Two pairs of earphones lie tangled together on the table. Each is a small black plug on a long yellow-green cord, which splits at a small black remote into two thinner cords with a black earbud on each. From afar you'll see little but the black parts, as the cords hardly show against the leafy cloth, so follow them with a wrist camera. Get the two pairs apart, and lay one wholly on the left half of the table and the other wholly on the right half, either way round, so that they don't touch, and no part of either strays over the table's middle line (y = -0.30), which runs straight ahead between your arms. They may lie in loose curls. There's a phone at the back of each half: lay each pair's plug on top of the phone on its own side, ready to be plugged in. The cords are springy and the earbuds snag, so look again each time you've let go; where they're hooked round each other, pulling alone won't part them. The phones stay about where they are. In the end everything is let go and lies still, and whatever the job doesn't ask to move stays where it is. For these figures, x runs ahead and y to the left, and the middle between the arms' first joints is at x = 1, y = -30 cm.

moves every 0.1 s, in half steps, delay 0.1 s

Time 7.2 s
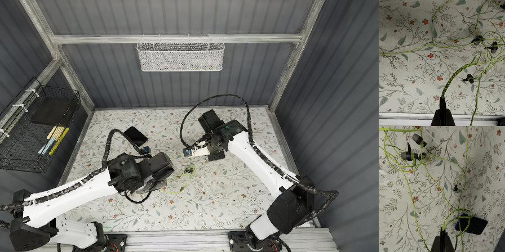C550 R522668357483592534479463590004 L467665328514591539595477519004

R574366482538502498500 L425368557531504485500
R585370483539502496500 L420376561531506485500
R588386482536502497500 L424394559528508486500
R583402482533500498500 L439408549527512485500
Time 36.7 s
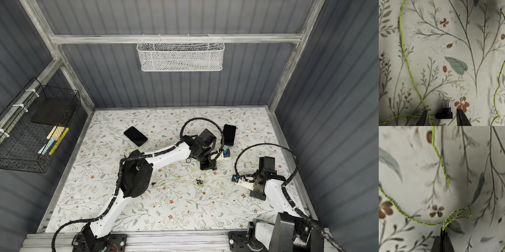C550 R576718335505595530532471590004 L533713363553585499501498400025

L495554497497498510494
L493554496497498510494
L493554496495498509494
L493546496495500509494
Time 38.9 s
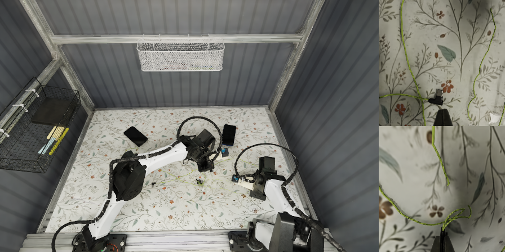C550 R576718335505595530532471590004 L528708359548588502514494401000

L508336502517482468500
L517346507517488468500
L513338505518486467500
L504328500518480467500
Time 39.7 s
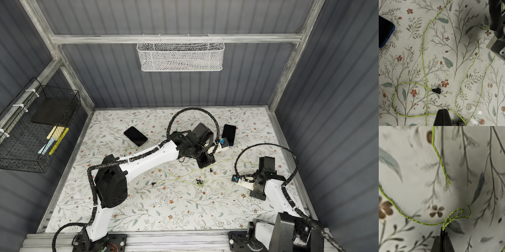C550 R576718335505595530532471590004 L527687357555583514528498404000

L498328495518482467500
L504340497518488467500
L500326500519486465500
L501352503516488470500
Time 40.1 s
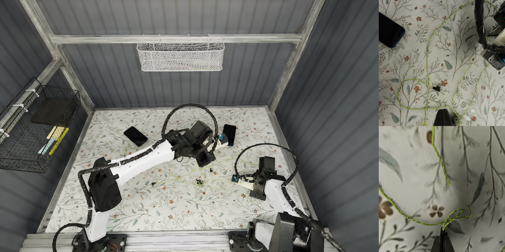C550 R576718335505595530532471590004 L526677356557580520535499406000

L496320495519482465500
L497334494518488467500
L496348495517492468500
L492328493519486465500
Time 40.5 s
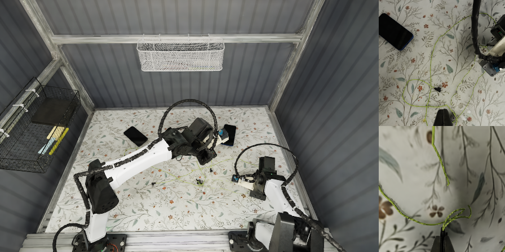C550 R576718335505595530532471590004 L526668355559577525540499408000

L491350495517488468500
L488316489519482465500
L487330491518488467500
L488348493517490468500
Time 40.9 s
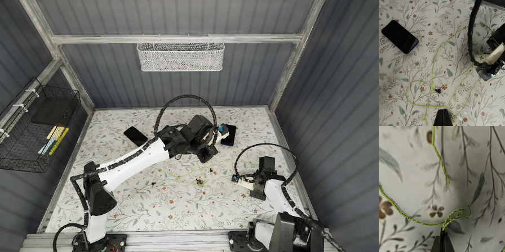C550 R576718335505595530532471590004 L526658355560574531546499411000

L481338489518486467500
L482356490516488470500
L487362491516492470500
L486384492515496474500
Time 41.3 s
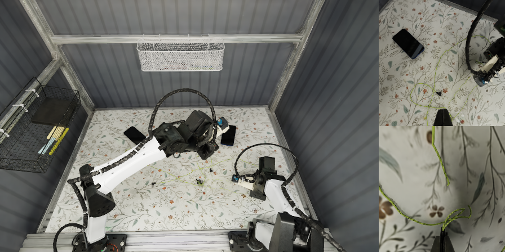C550 R576718335505595530532471590004 L526651354561571535550500414000

L484396496514496475500
L487396495515498474500
L489394496515498474500
L490398497515500474500
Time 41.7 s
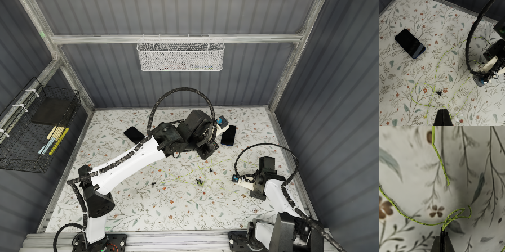C550 R576718335505595530532471590004 L525649354561571536551499414000

L494416499513500477500
L497450501508500486500
L504484502
L505510503
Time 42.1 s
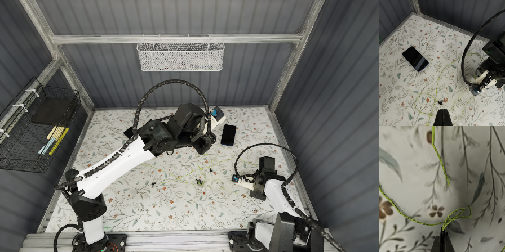C550 R576718335505595530532471590004 L524636353568561541552499414000

L503518504
L504520502
L504520502
L504518502
L504518502
L504518502
L502514501
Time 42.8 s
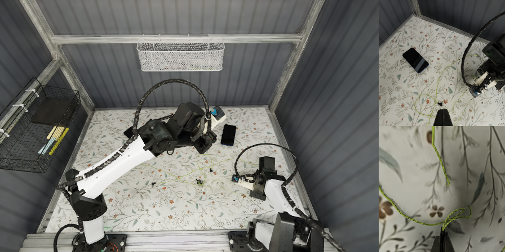C550 R576718335505595530532471590004 L524637353568562540552499414000

L500508500
L498504499
L498506499
L498504499
L498504499
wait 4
R500500496 L502536501495488504514
R502500492 L505568503490476506508
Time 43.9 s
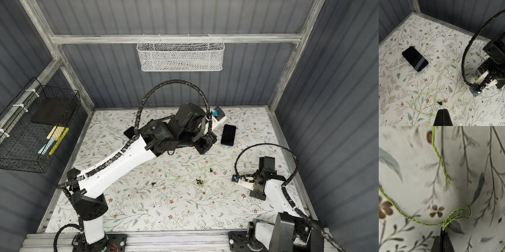C550 R576717335505595530532470590004 L524639353566563540552499415005

R504500484 L508608507484458507508
R504502477 L512616507484446505500
R504504472 L516620513485436503511
R502506471 L516628520485432503508
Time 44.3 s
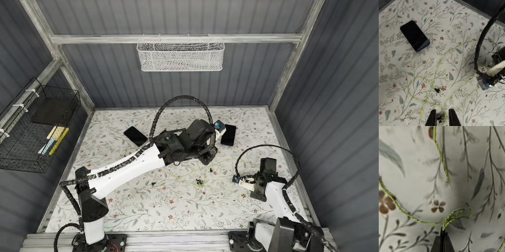C550 R577717334506595531533469589004 L524661352551574544568496427016

R502506471 L514634524485428503512
R503506470 L508636523484426505508
R502506471 L507636520484426505512
R502506471 L506632517484428505509
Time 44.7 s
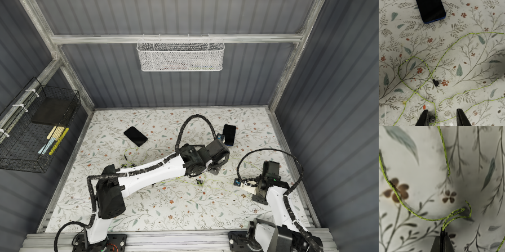C550 R578717330506595531533469589004 L527688354529583548588496454031

R499506472 L504610514486432504510
R500506475 L499592511489438503506
R498506478 L494560506494452503505
R498506483 L491538504497464505500
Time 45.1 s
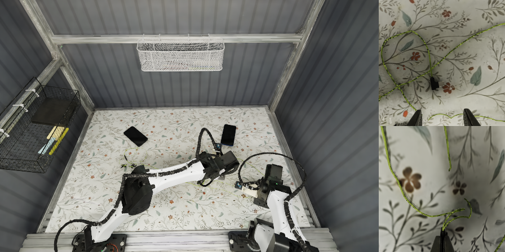C550 R578717327506595531533469589004 L528707355512588547598496481042

R498506487 L490510501501478503500
R498506492 L491496500504486502500
R498506492 L491490500505492503500
R498506492 L493488501504494505500
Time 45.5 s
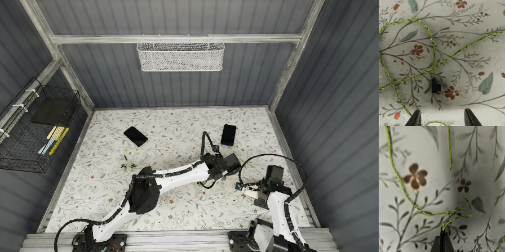C550 R578717327505595531532469589004 L528710355509588546599496490043

R498506492 L493488501504496505500
R498504495 L493488501504498505500
L494494499504498505500
L496496500
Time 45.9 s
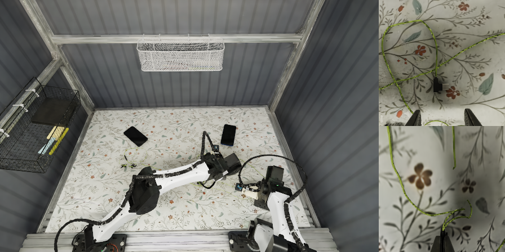C550 R578717326505595530532470590004 L527709355507588547600497491043

hold
hold
hold
hold
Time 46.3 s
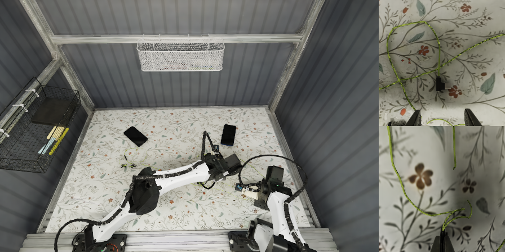C550 R578717326505595530532470590004 L527708355506587548600498492043

hold
L503518511
L506532522
L508544532
L509548537
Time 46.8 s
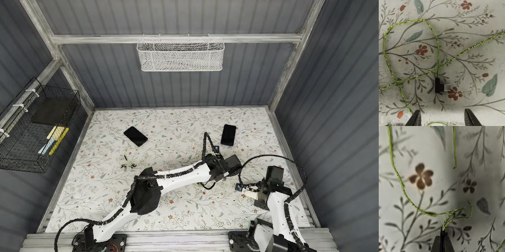C550 R578717326505595530532470590004 L528713356505588548600499492043

L504540534
L504530525
L506520515
L503522506
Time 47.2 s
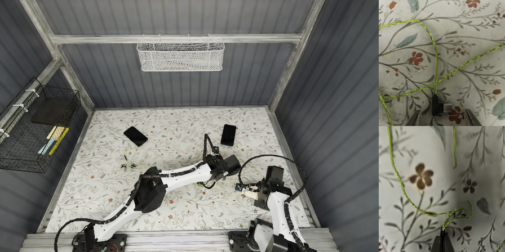C550 R578717326505595530532470590004 L529717359506587549600498493043

L498522504497504501495
L496518503496504503495
L495516502496504503494
L495516502496502503494
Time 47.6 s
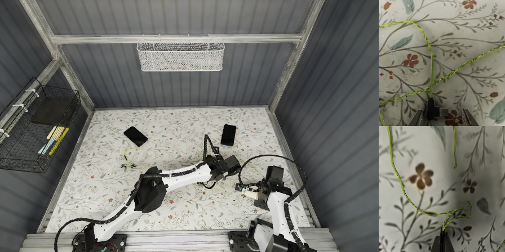C550 R578717326505595530532470590004 L529719360506587549600498492037

L495512502497502501494
L494512503497502501494
L495512502497502501494
L496506503497502501494
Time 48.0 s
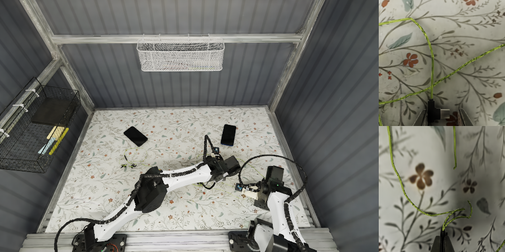C550 R578717326505595530532470590004 L529719360506587549600498492029

L496506500496502500494
L496506498496500500494
L495506497496500500494
L496506495496500500494
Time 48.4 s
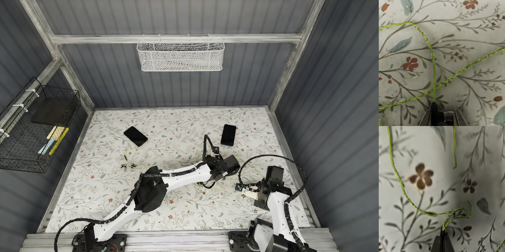C550 R578717326505595530532470590004 L529719361506587549600498491020

L498506495497500501494
L497506496497500501495
L497504496497500501495
L497480496497500501507
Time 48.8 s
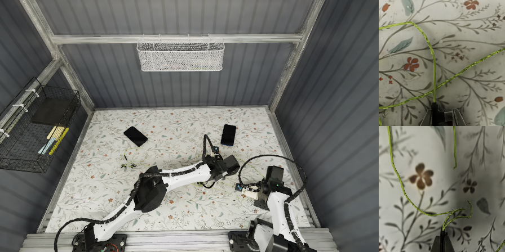C550 R578717326505595530532470590004 L528719361506587550600498491019

L497454496
L497420496
L496388498
L503398504506500497500
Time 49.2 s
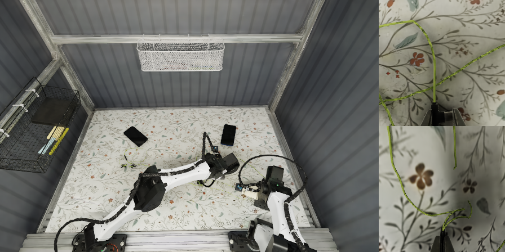C550 R578717326505595530532470590004 L528714359505589545600499491019

L500428504508500498500
L496456503506500501500
L499458506507498499500
L506456510509498496500
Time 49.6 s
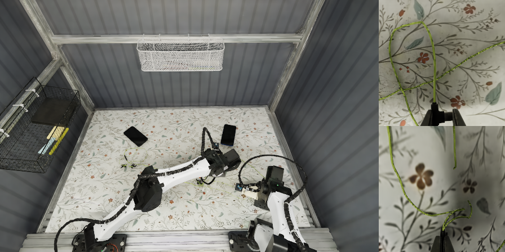C550 R578717326505595530532470590004 L527711359504590544600500491019

L509458512513498493500
L508468511512498495500
L504476509511498497500
L505476507508500498500
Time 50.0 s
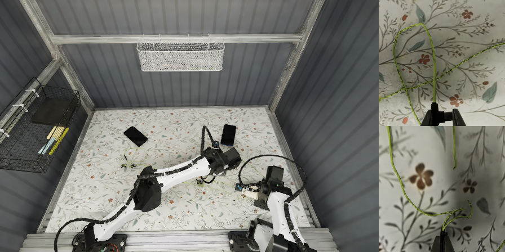C550 R578717326505595530532470590004 L527708359504589545600500491019

L506478506506500497500
L507480504505500496500
L504486500
L504488500
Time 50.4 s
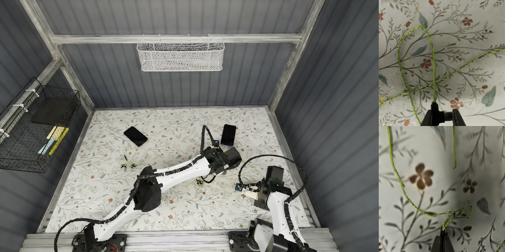C550 R578717326505595530532470590004 L527707360504588547600500491019

L502488501
L502490501
L503494499
hold
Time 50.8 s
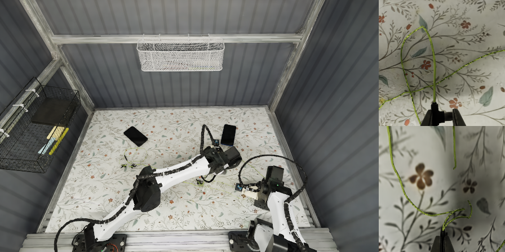C550 R578717326505595530532470590004 L527705361505588548600498492019

hold
hold
L498460495500504484500
L498418492502508467500
L498382487501512453500
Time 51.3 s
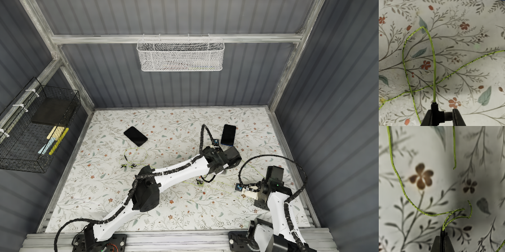C550 R578717326505595530532470590004 L525702359508587548599496491019

L511360492503516440500
L517368498502516439500
L515392494499516444500
L516404491498518446500
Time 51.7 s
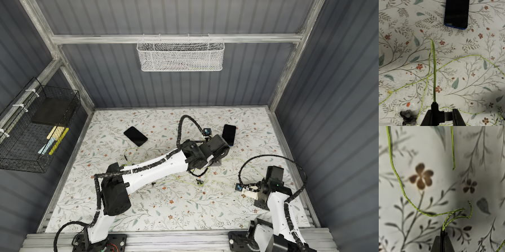C550 R578717326505595530532470590004 L524676358537578551593466485019

L518406485495518447500
L517396486496518445500
L517384486495516443500
L515384485493512446500
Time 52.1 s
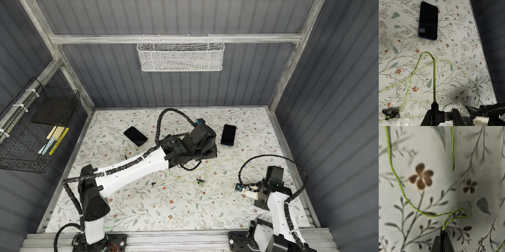C550 R578717326505595530532470590004 L524657357558565548580443480019

L513386484490510451500
L508388486489508466500
L501382489489506478500
L478384499499502481500
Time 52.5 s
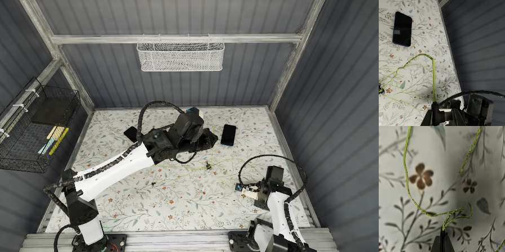C550 R578717326505595530532470590004 L523635355572551547565427479019

L458420509502498488500
L441484520500496500500
L434494525503494504500
L436492522505496503500
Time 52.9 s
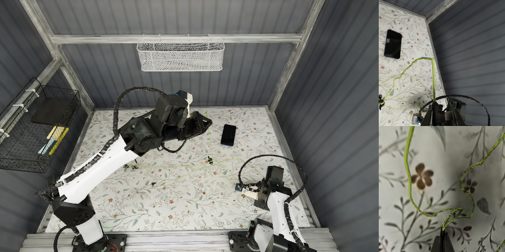C550 R578717326505595530532470590004 L513621358572545553562424480019

L436500524507496508500
L434512528507496513500
L438524530503498515500
L437532531501496519500
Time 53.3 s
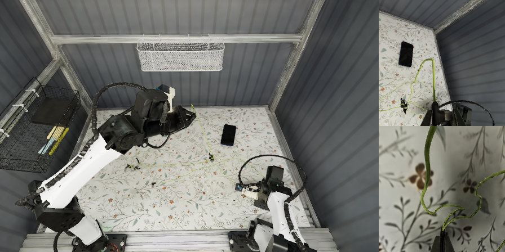C550 R578717326505595530532470590004 L500618362567545559565427481019

L434532532502496522500
L438534530502498522500
L432532531502496522500
L430530532502496522500
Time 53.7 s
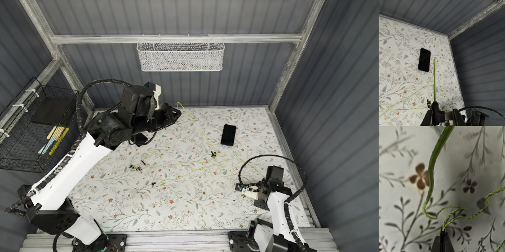C550 R578717326505595530532470590004 L489620366560549563572433484019

L435530530501496519500
L433532529500496521500
L432536531499496522500
L437536531500498521500
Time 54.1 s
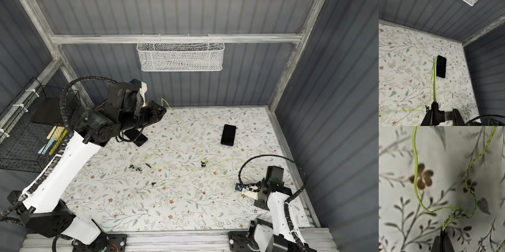C550 R578717326505595530532470590004 L474621371550553569579440489019

L434536532499496522500
L434536532497496521500
L436532533498498520500
L433530534498496520500
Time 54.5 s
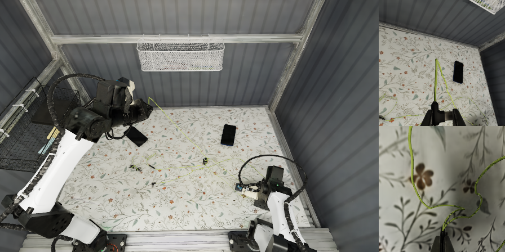C550 R578717326504595530532470590004 L461624376539557572586449494019

L431530535500496521500
L436530533498498520500
L433530534498498520500
L433528534499498518500
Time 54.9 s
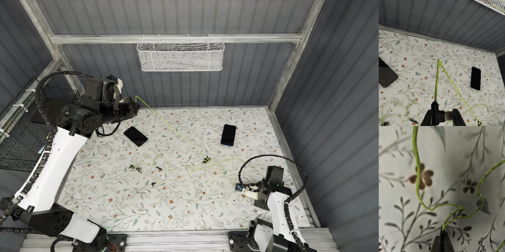C550 R578717326504595530532470590004 L448625380529560574590457499019

L437528536499496518500
L458526531499498513500
L465522531500500512500
L466520532500500509500
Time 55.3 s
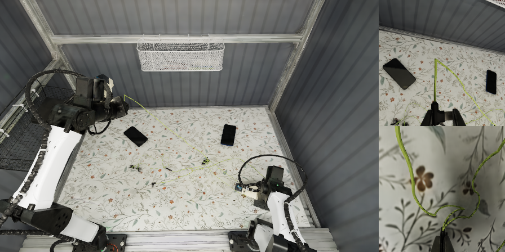C550 R578717326504595530532470590004 L439627383523562575593463502019

L468522533500500509500
L476524530498500508500
L486524529497502505500
L489526528497502505500
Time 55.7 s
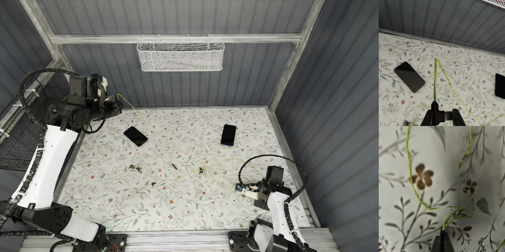C550 R578717326505595530532470590004 L433627384518562576594467504019

L488526530
L490526531497502505500
L490526531
L494528531
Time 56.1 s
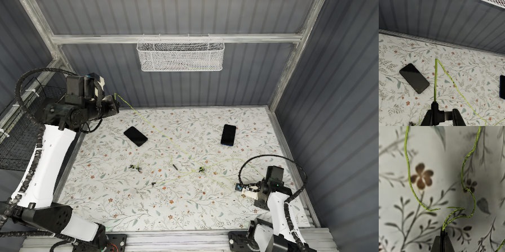C550 R578717326505595530532470590004 L430627385516562577595469505019

L497528530
L504528530
L510528528
L510528528
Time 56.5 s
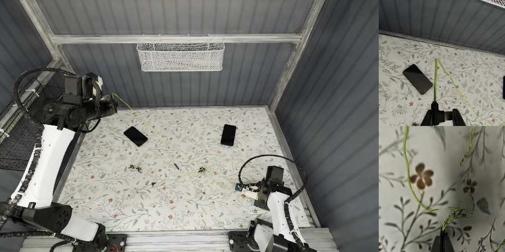C550 R578717326505595530532470590004 L428627385515562577595470506019

L510528528
L510528528
L507524524
L506516515
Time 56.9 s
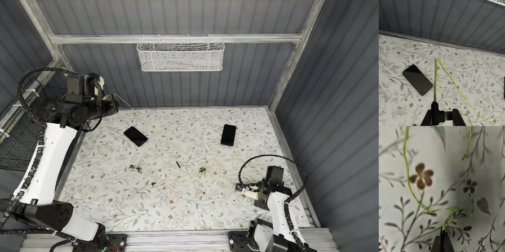C550 R578717326505595530532470590004 L429630388515564576595470506019

L504504505
hold
hold
hold
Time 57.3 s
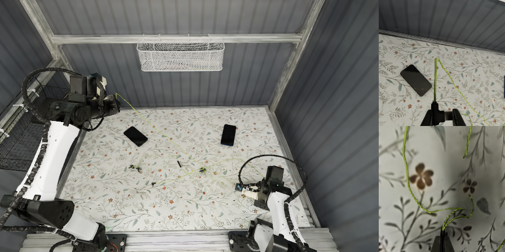C550 R578717326505595530532470590004 L429630389517563575595470505019

hold
hold
R500500500500500500527
R500500500500500500527
R500500500500500500518
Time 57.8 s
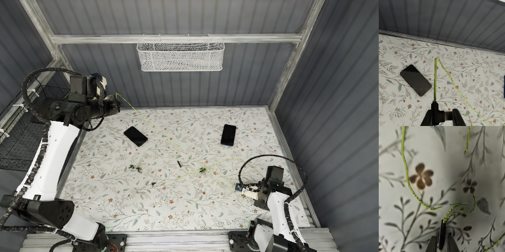C550 R578717326505595530532470590029 L429630389517564575595470505019

hold
hold
hold
R500470500
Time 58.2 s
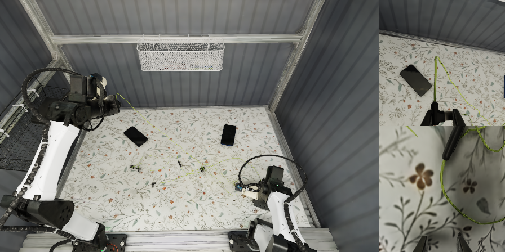C550 R578717326505595530532470590029 L429630389517564575595470505019

R498440499
R490400506497504505500
R478380506491508511500
R450412504484512516500
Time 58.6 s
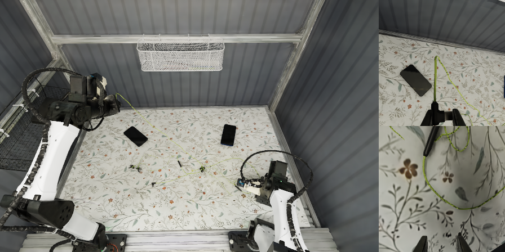C550 R579703330505594533532467589029 L429630389517564575595470505019

R424452501480514519500
R415488496475516520500
R421502502479522518500
R427504517485526515500
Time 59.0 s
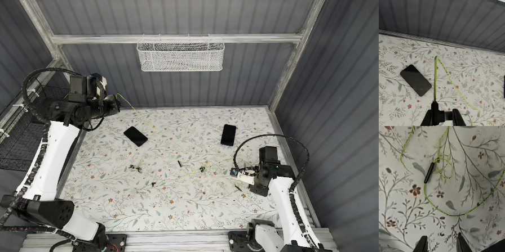C550 R566697332497597524534479591029 L429630389517563576595470504019

R422506525491526513500
R447504521493524508500
R448502528497524510500
R441502536499522511500
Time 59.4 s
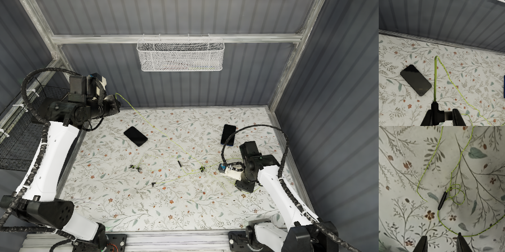C550 R556699334494598518542486590029 L429630389517563575595470505019

R424506543498520512500
R440504533499516511500
R439502535500516512496
R430502536499516513500
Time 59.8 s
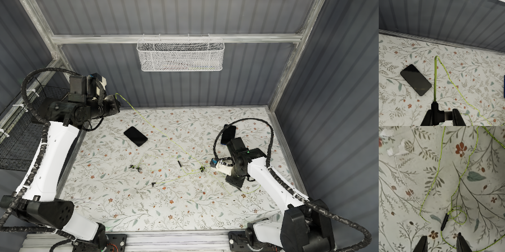C550 R547700339493599515547490588028 L429630389517564575595470505019

R417506539497514514500
R432506531497514514500
R442502527497514514500
R448500524498512512500
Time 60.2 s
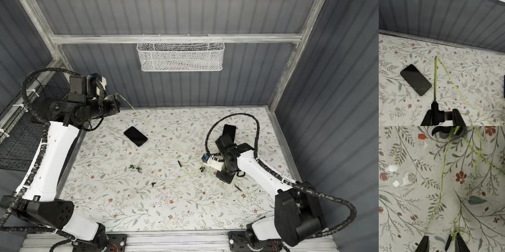C550 R537702343490599513551494586026 L429630389517564575595470505019

R447500521498510512500
R452502517498508512500
R458500513499508511500
R463500514499506511500
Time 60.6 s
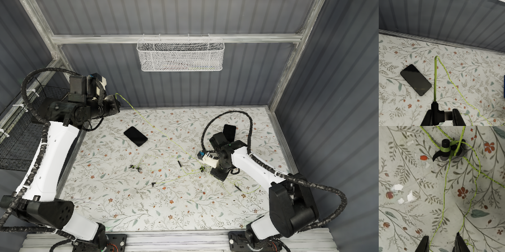C550 R532703346487598512554497584026 L429630389517564575595470505019

R465500513500504509500
R468500512498504508500
R466500511498504508500
R466500511498504508500
